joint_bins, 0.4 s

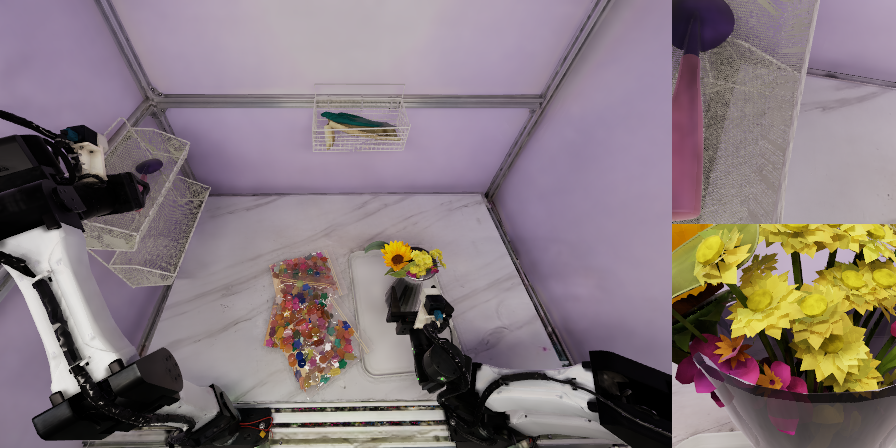R joints 65 71 11 61 65 0, 239 -132 186, 100 2 0, 2 -100 -3, 91. L joints 33 90 118 -67 23 11, 358 456 407, 82 5 -58, 13 -99 9, 46. Camera -54 58 795, 64 -1 -77, -1 -100 1

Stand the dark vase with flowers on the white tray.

139 118 128 117 139 131 254 128 128 128 128 128 128 128
